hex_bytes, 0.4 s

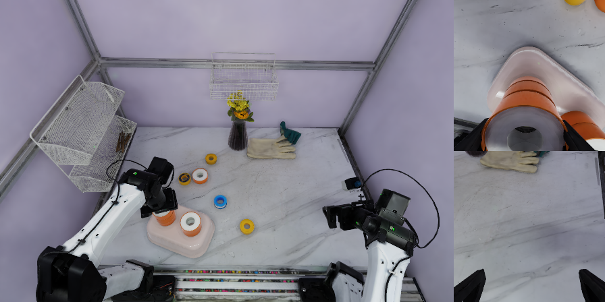R 373 690 342, -11 71 69, 99 0 16, 95. L -224 735 363, -6 98 19, 96 0 28, 67. Camera 880, 0 76 65, 100 0 0

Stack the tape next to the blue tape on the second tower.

80080080080080080000081A804790800800800013
